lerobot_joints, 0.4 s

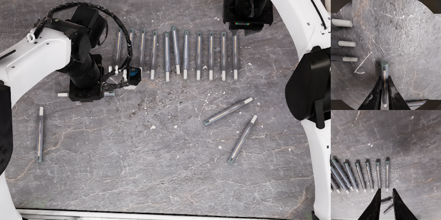R joints 17 145 139 -84 0 20, 465 -168 83, 0 0 -100, -7 -100 0, 24. L joints -20 115 76 -52 5 69, 336 167 29, -3 -8 -100, -100 -1 3, 13. Camera 6 13 838, 33 -1 -94, -2 -100 0
{"right_j1.pos": 16.5, "right_j2.pos": 144.6, "right_j3.pos": 139.0, "right_j4.pos": -84.3, "right_j5.pos": 0.1, "right_j6.pos": 19.9, "right_grip.pos": 26, "left_j1.pos": -19.8, "left_j2.pos": 114.9, "left_j3.pos": 76.4, "left_j4.pos": -52.0, "left_j5.pos": 4.5, "left_j6.pos": 69.3, "left_grip.pos": 14}

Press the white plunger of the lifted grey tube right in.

{"right_j1.pos": 22.2, "right_j2.pos": 115.3, "right_j3.pos": 93.0, "right_j4.pos": -55.9, "right_j5.pos": 2.6, "right_j6.pos": 38.3, "right_grip.pos": 0, "left_j1.pos": -23.6, "left_j2.pos": 112.6, "left_j3.pos": 86.3, "left_j4.pos": -62.8, "left_j5.pos": 1.7, "left_j6.pos": 28.1, "left_grip.pos": 0}
